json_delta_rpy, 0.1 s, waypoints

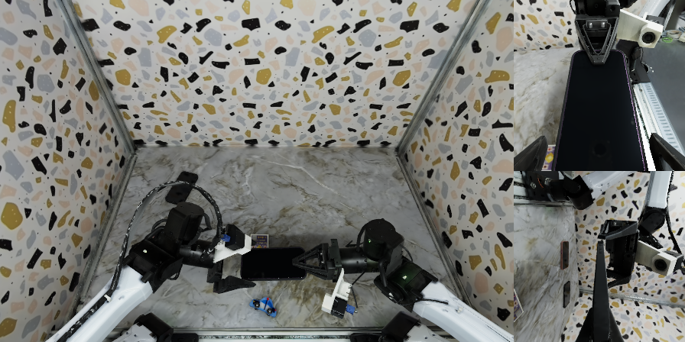R 129 -44 257, 1 99 -16, -3 16 99, 8. L 133 68 249, -1 -92 -39, -100 3 -4, 91. Camera -138 62 889, 65 -1 -76, 0 -100 1

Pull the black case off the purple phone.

{"right": {"position": {"x": 2.9, "y": 2.6, "z": -0.9}, "rotation": {"roll": -0.3, "pitch": 0.5, "yaw": -0.3}, "grip": 0.00}, "left": {"position": {"x": 0.4, "y": -1.4, "z": 2.0}, "rotation": {"roll": -0.7, "pitch": -0.8, "yaw": -0.2}, "grip": 1.00}}
